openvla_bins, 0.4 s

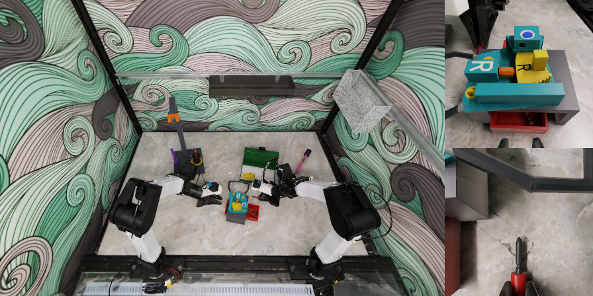R 186 239 928, -55 41 73, 26 -74 62, 11. L -13 233 854, 87 41 27, -17 76 -63, 20. Camera 879, 0 -64 -77

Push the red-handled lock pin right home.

129 115 101 128 127 126 1 145 128 125 128 127 128 54
